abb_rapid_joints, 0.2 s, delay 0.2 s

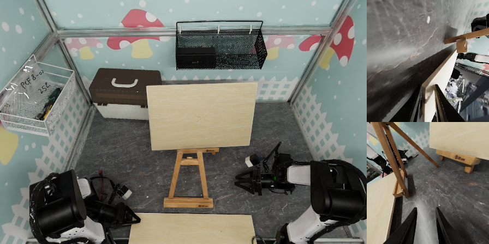R joints -9 96 32 -18 -70 -56, 244 -182 63, 17 92 -35, 86 -31 -41, 35. L joints 25 89 23 -60 44 41, 96 221 29, -9 -82 -57, 7 -58 81, 26. Camera -122 44 880, 64 0 -77, 0 -100 0
T_ROB_R: MoveAbsJ [-8.5,95.6,31.6,-17.9,-70.3,-56.0], vmax, fine, tool0;
T_ROB_R: g_MoveTo 35.3;
T_ROB_L: MoveAbsJ [25.1,89.4,22.7,-59.9,44.2,41.1], vmax, fine, tool0;
T_ROB_L: g_MoveTo 25.7;

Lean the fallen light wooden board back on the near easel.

T_ROB_R: MoveAbsJ [-18.4,96.1,33.3,-50.2,-62.5,-63.7], vmax, fine, tool0;
T_ROB_R: g_MoveTo 31.5;
T_ROB_L: g_MoveTo 24.8;
